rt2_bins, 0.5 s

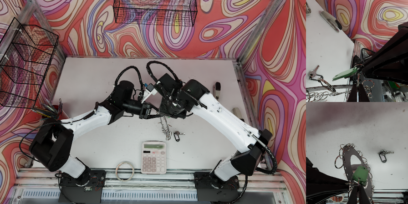R 232 -74 235, 25 14 -96, -17 -97 -19, 2. L 233 -42 214, -16 -96 -21, -60 -8 80, 1. Camera -123 -5 932, 50 0 -87, 1 -100 1

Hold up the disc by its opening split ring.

0 128 128 128 129 129 128 255 125 128 130 131 138 130 255
